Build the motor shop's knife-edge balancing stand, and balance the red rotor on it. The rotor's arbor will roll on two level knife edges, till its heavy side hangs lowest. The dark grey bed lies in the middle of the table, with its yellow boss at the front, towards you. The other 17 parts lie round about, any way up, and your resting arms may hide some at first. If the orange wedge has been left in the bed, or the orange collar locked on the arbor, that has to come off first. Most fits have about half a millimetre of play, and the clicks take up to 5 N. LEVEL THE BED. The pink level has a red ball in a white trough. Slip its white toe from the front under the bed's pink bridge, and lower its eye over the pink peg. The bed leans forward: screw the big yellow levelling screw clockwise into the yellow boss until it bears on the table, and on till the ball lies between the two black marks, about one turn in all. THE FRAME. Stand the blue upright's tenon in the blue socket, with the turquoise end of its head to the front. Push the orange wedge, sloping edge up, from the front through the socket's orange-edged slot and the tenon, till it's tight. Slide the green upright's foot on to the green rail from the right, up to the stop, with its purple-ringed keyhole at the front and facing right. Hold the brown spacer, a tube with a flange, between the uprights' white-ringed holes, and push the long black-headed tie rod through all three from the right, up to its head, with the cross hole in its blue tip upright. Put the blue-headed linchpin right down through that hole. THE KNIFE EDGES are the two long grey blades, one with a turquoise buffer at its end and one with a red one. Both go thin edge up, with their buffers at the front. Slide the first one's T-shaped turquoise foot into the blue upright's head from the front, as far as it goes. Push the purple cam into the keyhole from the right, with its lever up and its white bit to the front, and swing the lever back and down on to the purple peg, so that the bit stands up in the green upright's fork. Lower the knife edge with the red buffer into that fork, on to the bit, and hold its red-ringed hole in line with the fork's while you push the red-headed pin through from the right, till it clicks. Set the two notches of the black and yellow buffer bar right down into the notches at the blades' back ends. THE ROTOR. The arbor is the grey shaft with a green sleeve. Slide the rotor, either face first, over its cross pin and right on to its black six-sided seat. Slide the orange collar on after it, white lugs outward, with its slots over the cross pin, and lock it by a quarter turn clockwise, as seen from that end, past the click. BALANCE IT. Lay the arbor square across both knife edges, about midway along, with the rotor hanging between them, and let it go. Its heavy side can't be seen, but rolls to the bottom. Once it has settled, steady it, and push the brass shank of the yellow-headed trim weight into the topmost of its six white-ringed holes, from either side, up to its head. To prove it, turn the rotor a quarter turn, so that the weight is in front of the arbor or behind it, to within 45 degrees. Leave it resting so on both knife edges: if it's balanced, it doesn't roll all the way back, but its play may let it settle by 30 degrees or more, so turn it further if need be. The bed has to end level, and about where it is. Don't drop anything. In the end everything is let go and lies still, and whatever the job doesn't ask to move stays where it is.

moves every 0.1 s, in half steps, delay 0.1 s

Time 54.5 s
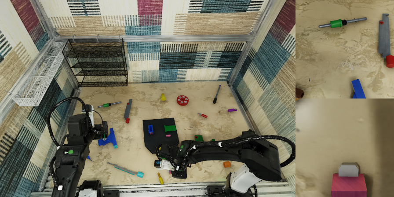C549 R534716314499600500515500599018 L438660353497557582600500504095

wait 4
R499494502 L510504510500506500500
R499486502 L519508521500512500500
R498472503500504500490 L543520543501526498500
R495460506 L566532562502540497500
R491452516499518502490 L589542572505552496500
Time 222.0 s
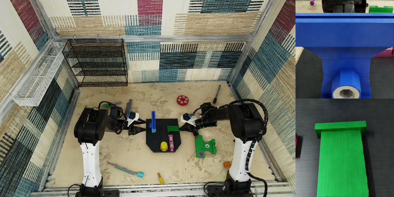C549 R545715375415552501504504600000 L496703375599513499499500400045

R458494500510492500500
R458492497509492501500
R462492495509490501500
R463490493506490502500
R464490491506490502500
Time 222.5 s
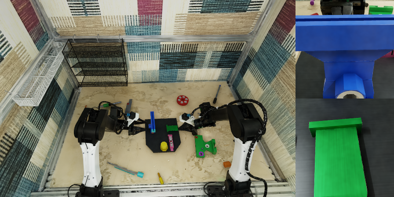C549 R544715376415553503505503600000 L496703375599513499499500400045

R464490491506490502500
R464490491506490502500
R464490491506490502500
R464490491506490502500
R464490491506490502500
R464490491506490502500
R464490491508490503500
R464490491508490503500
R464490491508490503500
R465490490506490502500
R467490491506490502500
R464490491506490502500
R463490490506490502500
R460490491506490502500
R457488491508490503500
R455488490508490503500
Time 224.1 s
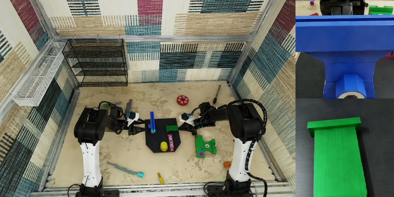C549 R544715376416554503506503600000 L496703375599513499499500400045

R457488488508490503500
R459488488506488505500
R461486486505488504500
R462486485505488504500
R462486485505488504500
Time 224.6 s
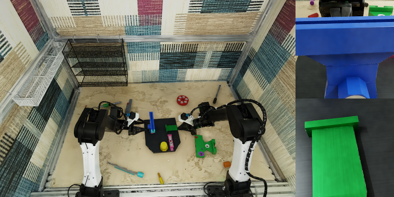C549 R543715377416554504506502600000 L496703375599513499499500400045

R462486485505488504500
R462486485505488504500
R462486485505488504500
R462486485505488504500
R462486485505488504500
R462486485505488504500
R462486485505488504500
R462486485505488504500
R462486485505488504500
R500500500500500500500
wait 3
R502498494498498499500 L494506515491492509500
R507498487497496500500 L488514531482484514500
R517492483496494499500 L470516562470470528500
R528486481497494500500 L452510594463456538500
R534478495 L433490614465450541500
R541470508504500501500 L423472614469448539500
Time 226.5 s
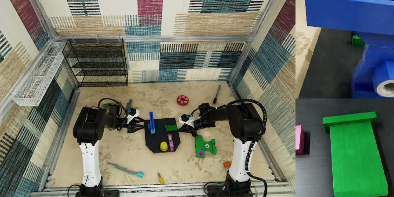C549 R544716373416554499503507600000 L492706383596526510513488402045

R536466519510502500500 L417452605473448537500
R532466521512504501500 L411438596477450535500
R523468519512502501500 L405424584480450535500
R519466521513502499500 L398418577481448533500
R515466523513502499500 L393412563484448533500
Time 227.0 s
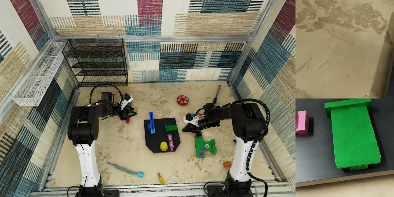C549 R550714373416554499504508600000 L477702403581549531545479413045

R512468521513502499500 L387404557487448532500
R510470520512502501500 L386408546487448532500
R510470520513502499500 L385414540487448532500
R510470520513502499500 L390440526481450533500
R510470520513502499500 L394464517478452534500
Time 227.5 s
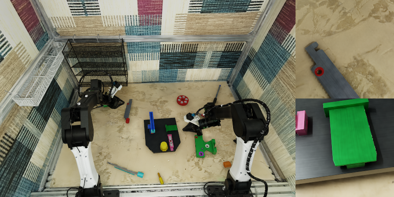C549 R550714374416554500504508600000 L457691413558567546572483433045

R507474517512502501500 L398486508473454535500
R505484511507500500500 L398506501468456534500
R500496503 L395518496465456534500
L392530486463456535500
L389526477461456536500
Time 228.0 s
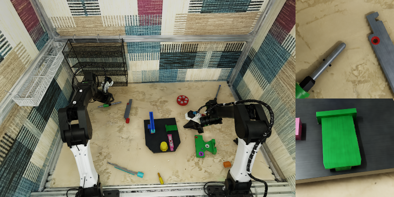C549 R551710376416554503505502600000 L440690415532584544589490454045

L389516472465456539500
L389506467466456540500
L389502462466458540500
L390498460468460541500
L393496457469462539500
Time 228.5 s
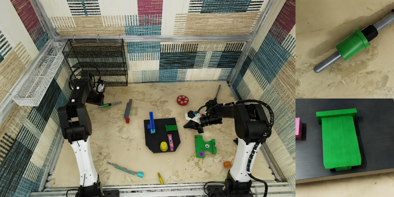C549 R551710376416554503505502600000 L422695411504596528597503476045

L402490459473466537500
L411484463477470532500
L424482472483474527500
L436482479488478523500
L451484482492482519500
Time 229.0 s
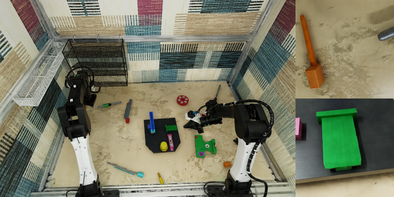C549 R551710376416554503505502600000 L407695407484598514598518490045

L461484489494486515500
L470482493499490512500
L475482497500490510500
L479484495500492507500
L481484496500492507500
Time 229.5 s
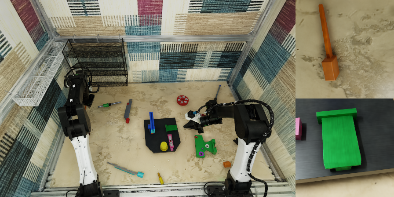C549 R551710376416554503505502600000 L404695406479597510597522492045

L481486496503492507500
L482486497503492507500
L484488498501494506500
L488488499502496504500
L494490501
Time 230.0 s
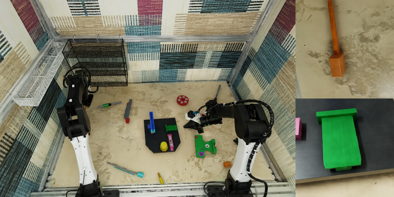C549 R551710376416554503505502600000 L402694405476597509597524495045

hold
hold
hold
L507486500506500499505
L513472502510498500505
L525446503521498498500
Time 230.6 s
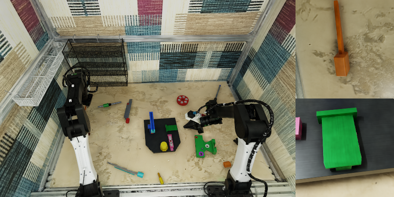C549 R551710376416554503505502600000 L401694405476597509597525496048

L536416504534496497500
L548384495545498496500
L559366493551500495500
L569368483552502493500
L574380477550504492500
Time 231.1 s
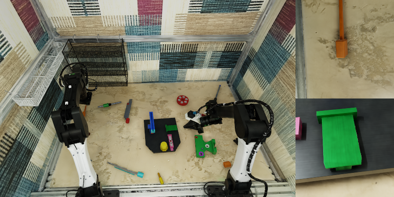C549 R551710376416554503505502600000 L406680400475594522597525504049

L575394468550506489500
L577398469554508487500
L570410474558512485500
L563420481561514484500
L549444493561516484500
